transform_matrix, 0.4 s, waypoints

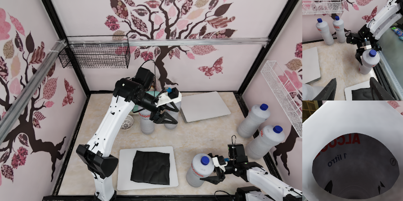R 123 -124 142, -4 99 -10, 100 4 0, 77. L 246 4 396, -18 -85 -49, -98 20 2, 54. Camera -128 87 918, 66 1 -75, -1 -100 -2
right matrix: -0.007 0.999 -0.039 0.123 0.095 0.039 0.995 -0.124 0.995 0.004 -0.095 0.142; gripper: 0.077
left matrix: -0.084 -0.980 -0.181 0.246 -0.485 0.199 -0.852 0.004 0.871 0.016 -0.492 0.396; gripper: 0.054

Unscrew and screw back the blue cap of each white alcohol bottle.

right matrix: 0.016 0.999 -0.043 0.122 0.098 0.042 0.994 -0.124 0.995 -0.020 -0.097 0.140; gripper: 0.037
left matrix: -0.085 -0.980 -0.182 0.246 -0.483 0.200 -0.852 0.004 0.871 0.015 -0.491 0.396
